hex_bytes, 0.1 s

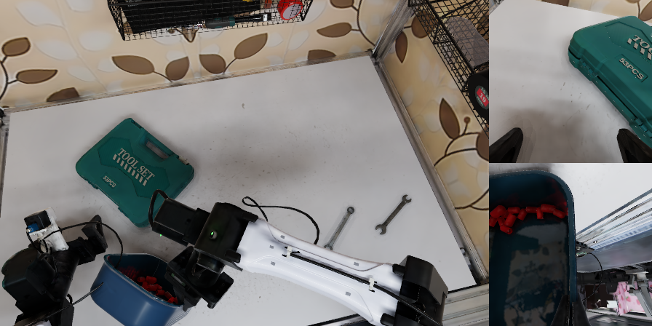R -97 624 -8, -37 76 -54, 80 -4 -60, 3. L -373 721 151, -13 53 84, 96 -16 25, 94. Camera 774, 1 92 40, 100 -1 0

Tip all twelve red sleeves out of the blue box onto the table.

83A7F67AC7F3762812FFF800800800800800800000
